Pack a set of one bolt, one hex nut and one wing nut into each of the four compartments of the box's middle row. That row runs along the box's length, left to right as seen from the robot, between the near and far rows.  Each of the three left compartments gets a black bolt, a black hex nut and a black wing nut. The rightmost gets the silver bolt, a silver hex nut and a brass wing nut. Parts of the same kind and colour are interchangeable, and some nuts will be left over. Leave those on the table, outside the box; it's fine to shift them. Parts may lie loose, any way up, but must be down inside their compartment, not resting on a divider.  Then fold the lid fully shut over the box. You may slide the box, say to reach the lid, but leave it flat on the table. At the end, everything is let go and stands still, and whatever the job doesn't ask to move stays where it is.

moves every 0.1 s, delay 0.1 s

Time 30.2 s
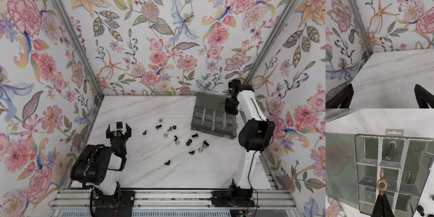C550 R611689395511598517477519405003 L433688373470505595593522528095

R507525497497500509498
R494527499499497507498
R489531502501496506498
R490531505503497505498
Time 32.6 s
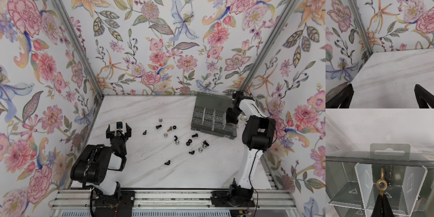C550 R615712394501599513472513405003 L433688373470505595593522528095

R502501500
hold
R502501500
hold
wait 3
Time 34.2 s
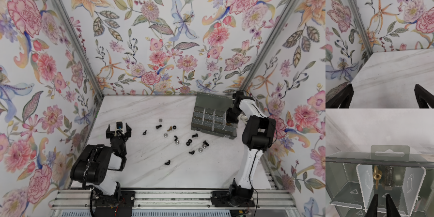C550 R616712394502599513472513405014 L433688373470505595593522528095

R500489500
R498474499500498500500
R497461498500497499500
R489459490500490498500
R482464480498484497500
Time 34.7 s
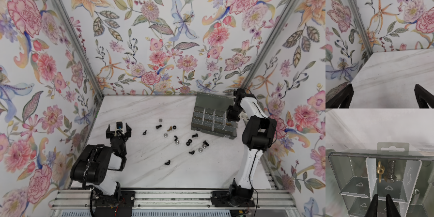C550 R615706395503599515474515405014 L433688373470505595593522528095

R471477468497474495532
R465490461496467493532
R460505456496460492517
R459510461498456491500
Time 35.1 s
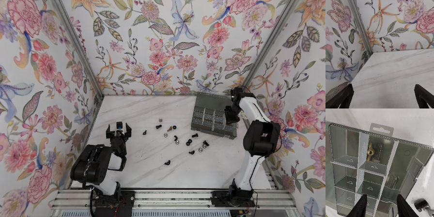C550 R606698385503599513500513401045 L433688373470505595593522528095

R459512466501454490500
R460511469502453490500
R460511470503452491500
R460511471503452491500
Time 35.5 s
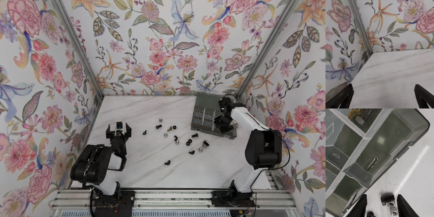C550 R590703370505599511546507411045 L433688373470505595593522528095

R461511471503454491500
R462511472503456491500
R465510475503464493500
R468509477503471494500
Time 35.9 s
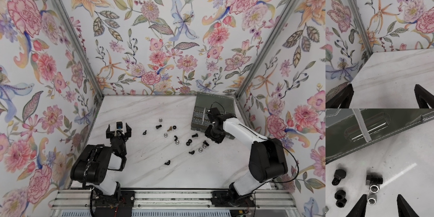C550 R576707357507599514582502443045 L433688373470505595593522528095

R476507484502482497500
R483506489502490498500
R492503497502497500500
R497502500
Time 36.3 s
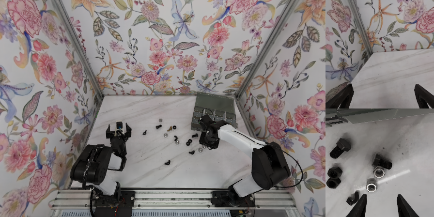C550 R568709351508598516593499462045 L433688373470505595593522528095

R499500502
R499500502
hold
hold
hold
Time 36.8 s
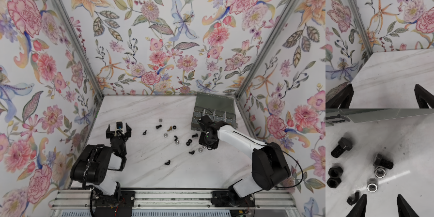C550 R567709351508598517593499463045 L433688373470505595593522528095

hold
hold
R500507502
R501513504
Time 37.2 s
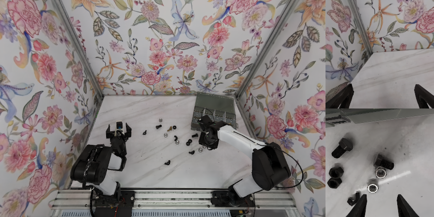C550 R567709351507598518593500462045 L433688373470505595593522528095

R501520505
R502525507
R502526507
R502523507
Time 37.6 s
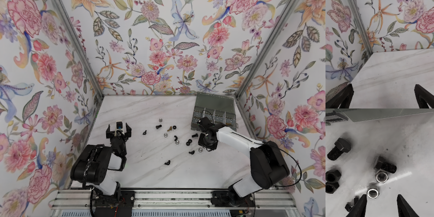C550 R567714352507598518593500462045 L433688373470505595593522528095

R502519508
R502518507
R503519506
R504519504
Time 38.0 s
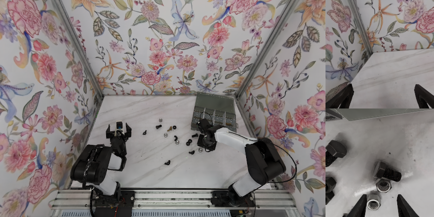C550 R567718353507598519592501462045 L433688373470505595593522528095

R503514504
R503510502
R502507502
R503507501
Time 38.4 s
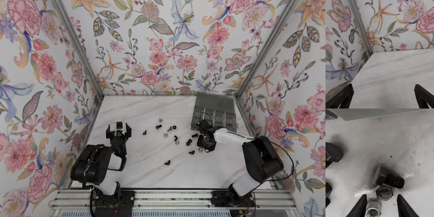C550 R567721354507598519592501462045 L433688373470505595593522528095

R503507500
R503507499498499499500
R503506499
R502503499
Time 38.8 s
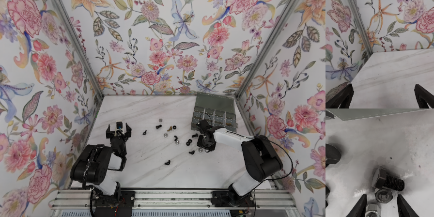C550 R568722354507598519593501462045 L433688373470505595593522528095

R501502500
hold
hold
hold
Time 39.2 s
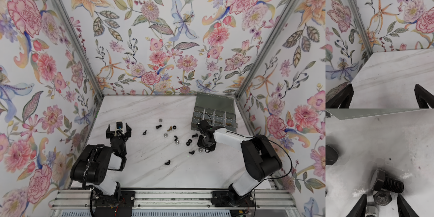C550 R568723354507598518593500463045 L433688373470505595593522528095

hold
R500500499499500500460
R500500499499500500460
R499500499499500500475
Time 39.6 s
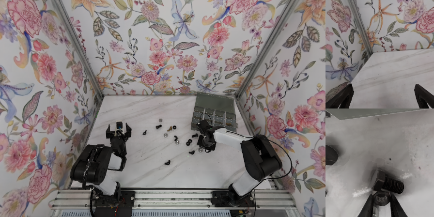C550 R568723354507598518593500463025 L433688373470505595593522528095

R499500500500500500476
R499500500500500500476
R499493500
R499487500
R501469502
R503451505500499501490
R514436514499498502490
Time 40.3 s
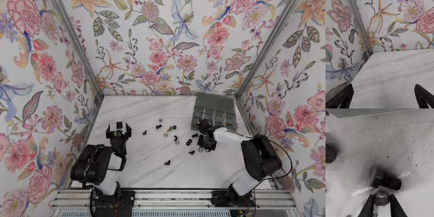C550 R568720354508598516593498463025 L433688373470505595593522528095

R525431518497497502490
R543443523493495502490
R553456525489493502490
R560475529486491502490
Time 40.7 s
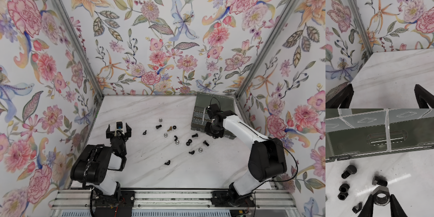C550 R578700366506598518592502461025 L433688373470505595593522528095

R560487531485489503490
R558493533487487504490
R557493535488487504490
R550497532490488504490
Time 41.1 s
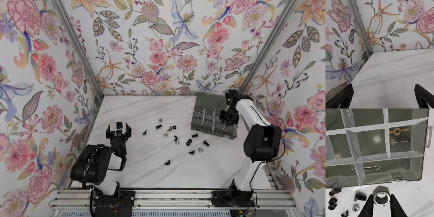C550 R601696381504600507593498463025 L433688373470505595593522528095

R543502526491490504490
R525512511492491504490
R511519501494493504490
R499525495495495504490
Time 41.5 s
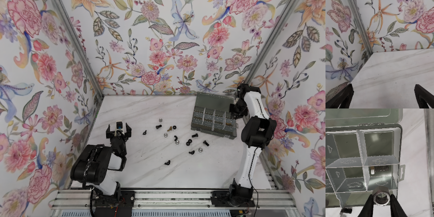C550 R617699392503600502595498469025 L433688373470505595593522528095

R495528497498497503490
R494532500500498502490
R495532503502498502490
R495522506504498501490
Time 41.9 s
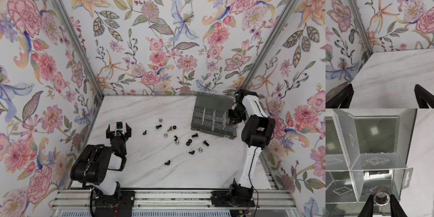C550 R617710388501600494596498472025 L433688373470505595593522528095

R496514509506499501490
R496504509506499501490
R496498508505499501490
R495494507504499501490
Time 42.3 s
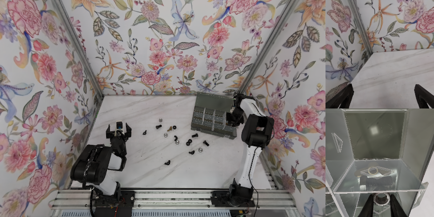C550 R617717389501600495596498472025 L433688373470505595593522528095

R495493505503499501490
R495493504503499502490
R496493504503499502490
R497493503
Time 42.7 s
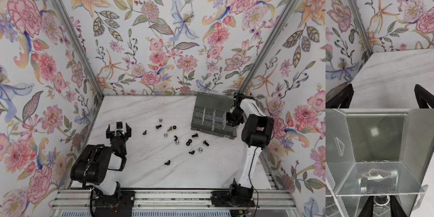C550 R617717389501600497596498472025 L433688373470505595593522528095

R497493503
R498493502
R499493501
R500494501
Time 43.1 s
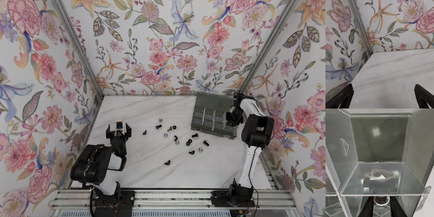C550 R616716390499600497596500473025 L433688373470505595593522528095

R500495501
R501498500
hold
hold
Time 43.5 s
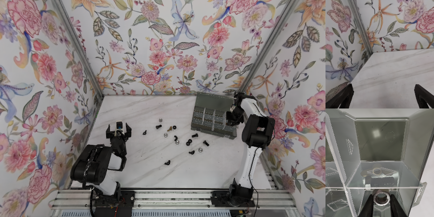C550 R616715390499600499596500473025 L433688373470505595593522528095

hold
R500501500499500499514
R500501500499500500509
R500501500499500500508
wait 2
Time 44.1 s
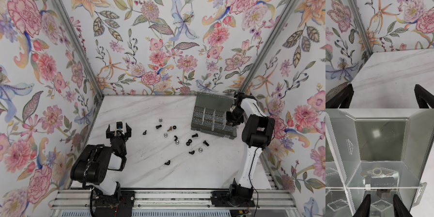C550 R616715390499600499596500473034 L433688373470505595593522528095

hold
R500502499
R500497498
R500492497
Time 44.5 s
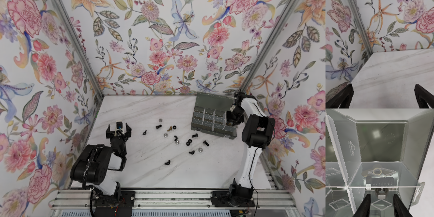C550 R616714391500600500596500473034 L433688373470505595593522528095

R500476498
R499464497
R491459490498493500500
R483462481497487500500
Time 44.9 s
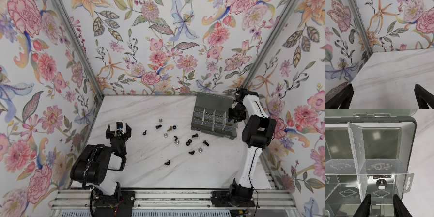C550 R617705392500600502596500473034 L433688373470505595593522528095

R466472467495475500506
R454474461497466499506
R444482454498458499500
R441490454499454499500
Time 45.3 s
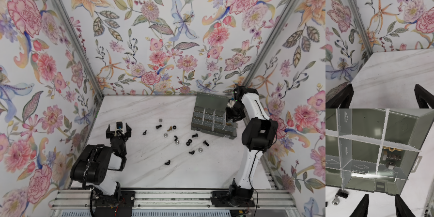C550 R606696383499600499600501497039 L433688373470505595593522528095

R441500457500453499500
R442505461502452499500
R447514465503454499500
R452521470504456500500
